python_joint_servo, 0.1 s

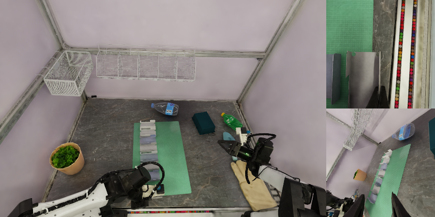R joints -11 84 32 27 -69 34, 337 -210 176, 50 85 -15, 40 -38 -83, 40. L joints -54 48 24 -38 13 22, 83 118 70, 6 -50 -86, -99 -17 3, 1. Camera -95 85 881, 66 1 -75, 7 -100 6
right.servo_j([-0.193, 1.471, 0.562, 0.472, -1.210, 0.591])
right.gripper.move(0.040)
left.servo_j([-0.946, 0.832, 0.417, -0.670, 0.229, 0.383])
left.gripper.move(0.001)

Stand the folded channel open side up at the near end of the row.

right.servo_j([-0.193, 1.471, 0.562, 0.474, -1.210, 0.591])
left.servo_j([-0.898, 0.875, 0.348, -0.563, 0.215, 0.421])
left.gripper.move(0.000)
